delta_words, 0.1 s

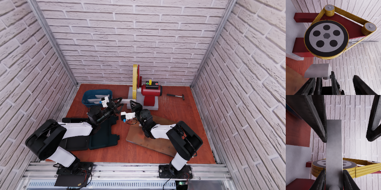R -52 682 501, -52 4 86, -4 -100 2, 27. L -122 664 495, 69 -4 72, -4 -100 -2, 63. Camera 887, 3 76 65, 100 -3 0

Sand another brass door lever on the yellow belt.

R left 6 up 12 away 1 tipaway 2 ccw 1 tipleft 2 close 27 L left 18 down 11 away 9 tipnear 1 ccw 4 tipleft 2 close 1
